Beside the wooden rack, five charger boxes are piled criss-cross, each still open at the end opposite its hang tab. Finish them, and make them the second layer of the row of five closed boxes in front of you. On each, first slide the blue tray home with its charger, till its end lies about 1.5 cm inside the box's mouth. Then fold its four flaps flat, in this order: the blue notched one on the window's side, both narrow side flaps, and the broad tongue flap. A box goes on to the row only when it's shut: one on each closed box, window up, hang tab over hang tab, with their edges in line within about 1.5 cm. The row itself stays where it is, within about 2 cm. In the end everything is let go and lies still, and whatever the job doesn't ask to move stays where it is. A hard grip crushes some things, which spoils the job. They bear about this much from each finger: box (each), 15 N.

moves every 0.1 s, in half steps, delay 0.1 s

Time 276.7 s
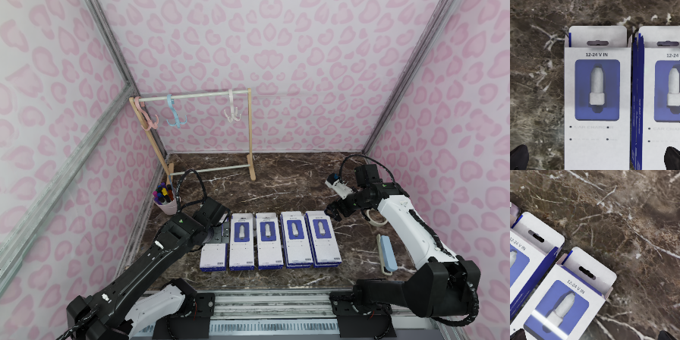C550 R576680354472589536581501559097 L459682329498591541600501503098

done
